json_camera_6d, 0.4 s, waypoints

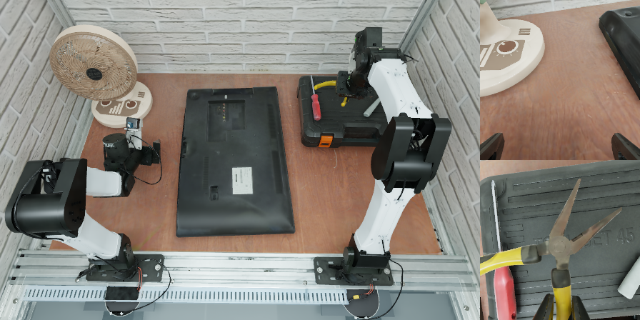R 330 -208 885, 9 6 99, 99 12 -9, 14. L -312 -61 930, 4 -52 86, 99 12 3, 89. Camera 824, -1 -50 -86
{"right": {"position": [0.330, -0.208, 0.885], "rotation": [0.122, -0.991, 0.046, 0.989, 0.117, -0.092], "gripper": 0.014}, "left": {"position": [-0.312, -0.061, 0.930], "rotation": [0.123, -0.847, -0.516, 0.992, 0.124, 0.034], "gripper": 0.089}}

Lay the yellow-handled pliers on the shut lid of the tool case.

{"right": {"position": [0.391, -0.218, 0.937], "rotation": [0.301, -0.954, -0.007, 0.935, 0.297, -0.194], "gripper": 0.000}, "left": {"position": [-0.312, -0.061, 0.930], "rotation": [0.123, -0.847, -0.517, 0.992, 0.123, 0.033], "gripper": 0.089}}
